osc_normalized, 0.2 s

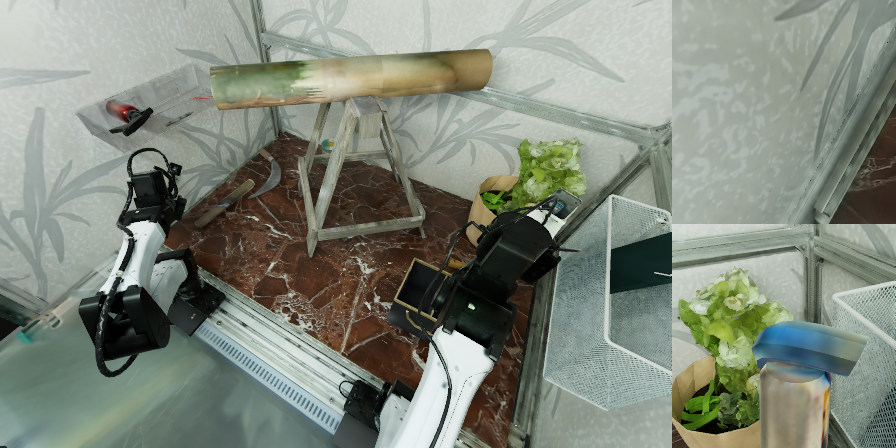R 317 -375 392, 93 -35 -13, -36 -93 -5, 20. L 144 497 150, 42 73 -53, 50 -68 -54, 22. Camera -117 -236 782, 54 32 -78, 51 -86 0

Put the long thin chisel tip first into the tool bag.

[0.010, -0.001, -0.038, -0.001, -0.028, -0.003, 1.00, 0.000, 0.000, 0.000, 0.000, 0.000, 0.000, 0.53]
